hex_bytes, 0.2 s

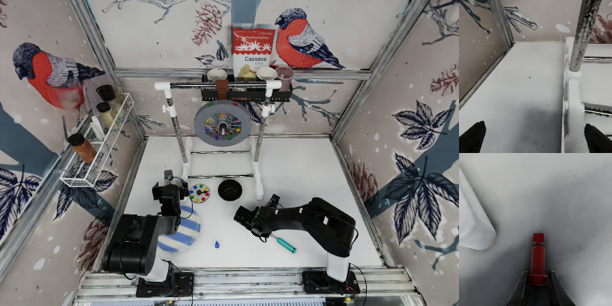R 188 880 372, 38 67 64, 85 2 -53, 18. L -257 796 469, -29 36 89, 96 12 27, 99. Camera 894, 1 77 63, 100 -1 0

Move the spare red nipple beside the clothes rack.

8048028048048087FEFFF800800800800800800013
